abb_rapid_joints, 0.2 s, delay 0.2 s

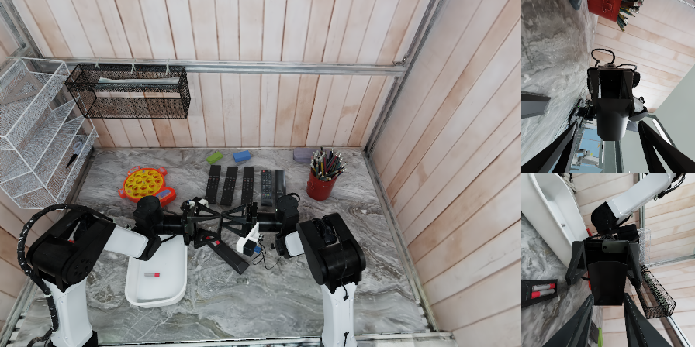R joints 20 120 50 69 -70 -76, 347 -12 139, 1 100 0, 25 -1 97, 40. L joints -21 116 45 69 69 -105, 325 13 141, 0 -100 -1, 28 -1 96, 81. Camera -86 -97 879, 64 -1 -77, 2 -100 3
T_ROB_R: MoveAbsJ [20.2,119.7,50.3,69.2,-69.8,-76.0], vmax, fine, tool0;
T_ROB_R: g_MoveTo 39.7;
T_ROB_L: MoveAbsJ [-20.6,116.0,45.3,68.9,69.2,-104.6], vmax, fine, tool0;
T_ROB_L: g_MoveTo 81.1;

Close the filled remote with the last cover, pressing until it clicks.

T_ROB_R: MoveAbsJ [20.2,119.5,50.2,68.8,-69.5,-75.8], vmax, fine, tool0;
T_ROB_R: g_MoveTo 34.4;
T_ROB_L: MoveAbsJ [-21.6,115.9,47.0,67.6,68.6,-104.0], vmax, fine, tool0;
T_ROB_L: g_MoveTo 40.8;
